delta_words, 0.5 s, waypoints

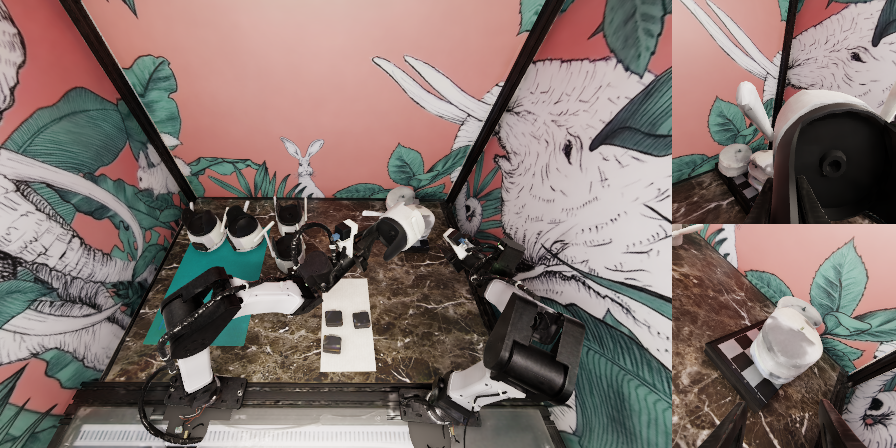R 357 639 458, -40 30 86, 72 -48 50, 53. L 99 526 400, 72 -23 66, 64 -16 -75, 17. Camera 795, 1 77 64, 100 -1 0

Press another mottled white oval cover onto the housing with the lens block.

R right 17 down 5 away 23 tipaway 17 ccw 2 tipright 22 open 1 L left 1 down 3 tipaway 47 ccw 15 tipleft 44 close 17
